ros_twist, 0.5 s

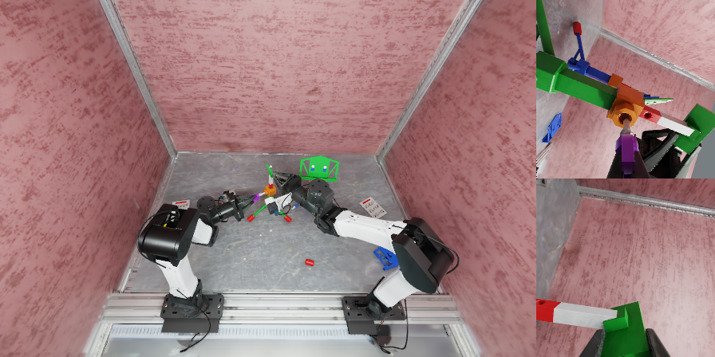R 370 31 268, 70 71 -5, -8 14 99, 33. L 345 117 168, 51 -86 0, 37 22 90, 7. Camera -120 75 863, 63 -2 -78, 0 -100 3

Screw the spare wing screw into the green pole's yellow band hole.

right_twist: {linear: {x: 0.000, y: 0.000, z: 0.000}, angular: {x: 0.00, y: 0.00, z: 0.00}}
right_gripper: {position: 0.026}
left_twist: {linear: {x: 0.005, y: -0.007, z: 0.000}, angular: {x: 0.00, y: 0.00, z: 0.00}}
left_gripper: {position: 0.000}
